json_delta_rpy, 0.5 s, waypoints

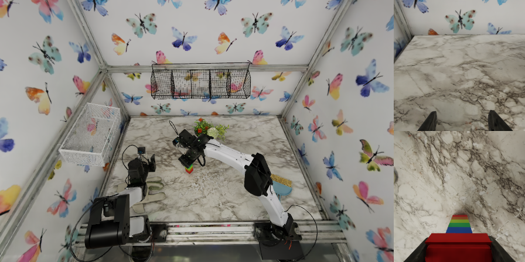R 321 113 114, 21 29 -93, 78 -63 -2, 63. L 343 324 114, 94 0 -35, 0 -100 0, 52. Camera -117 65 897, 63 -1 -78, -1 -100 0

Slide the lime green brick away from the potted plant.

{"right": {"position": {"x": 11.0, "y": 18.7, "z": -2.4}, "rotation": {"roll": 3.6, "pitch": -2.6, "yaw": -0.1}, "grip": 0.24}, "left": {"position": {"x": -0.1, "y": 0.0, "z": -0.2}}}
